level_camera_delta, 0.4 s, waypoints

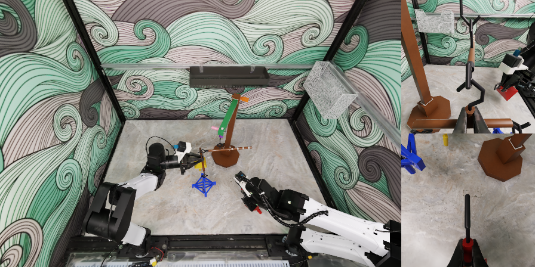R 190 751 323, -29 76 58, 75 -19 63, 10. L 4 648 421, 99 1 14, 14 0 -99, 10. Camera 876, 0 76 65, 100 -1 0

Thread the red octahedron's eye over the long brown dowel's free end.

R508455527533536517490 L501500500499501500490
